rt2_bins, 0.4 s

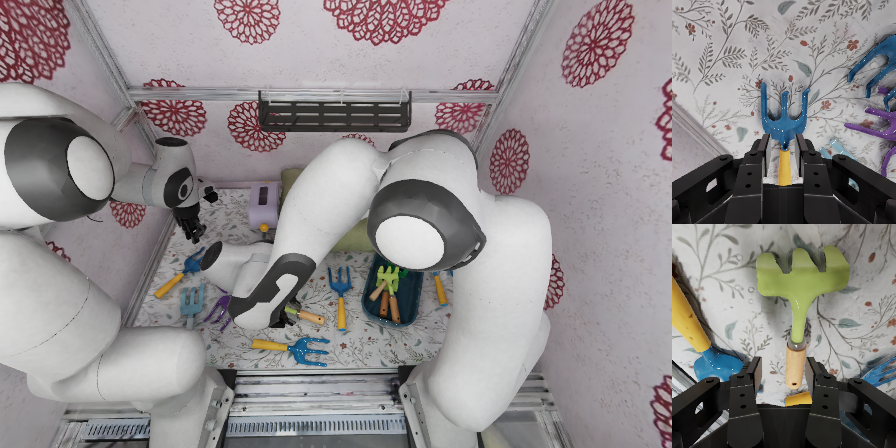R 196 71 64, -2 -43 -90, 94 -31 13, 40. L 426 401 129, -14 17 -97, -58 -81 -5, 23. Camera -129 -35 868, 63 -2 -78, -2 -100 1

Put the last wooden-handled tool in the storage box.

0 128 128 128 128 129 128 136 128 128 128 128 128 128 188
